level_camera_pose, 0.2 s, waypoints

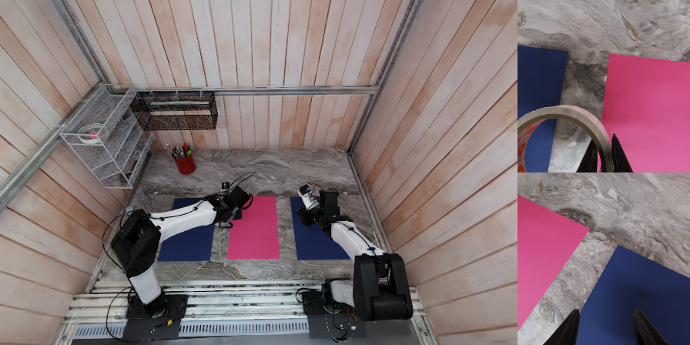R 175 805 466, -33 71 63, 87 -2 48, 53. L -133 814 466, -8 84 54, 99 0 14, 14. Camera 890, -1 77 64, 100 1 0
R544701366467571563587498548053 L467703366492584554599500514014

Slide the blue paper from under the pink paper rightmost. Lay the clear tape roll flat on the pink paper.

R542700367454567558578500562054 L473702365488583555598502518000
